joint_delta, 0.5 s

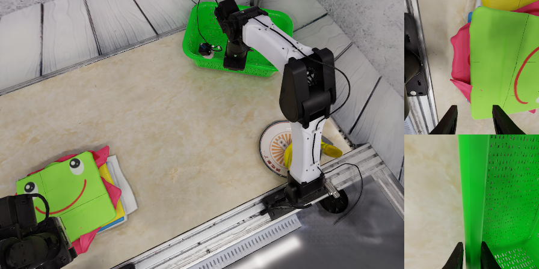R joints 1 121 104 -61 9 -55, 461 -325 92, 22 -16 -96, 78 -56 27, 18. L joints -5 53 54 -83 -2 -101, 138 298 154, 15 2 -99, 98 10 16, 42. Camera 4 2 809, 34 -15 -93, -42 -91 0

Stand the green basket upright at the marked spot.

R506507520474500498482 L500500500500500501501
